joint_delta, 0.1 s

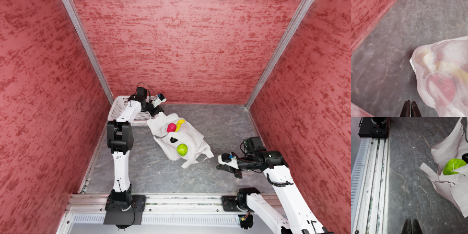R joints 6 48 49 -77 -51 -76, 121 -163 212, 8 78 -62, 100 -7 5, 0. L joints -5 128 114 -45 42 46, 523 141 167, 32 -70 -64, -90 -43 3, 0. Camera -125 56 883, 64 -1 -77, 0 -100 1

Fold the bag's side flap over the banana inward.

R517535476457483397500 L470474450477525574500
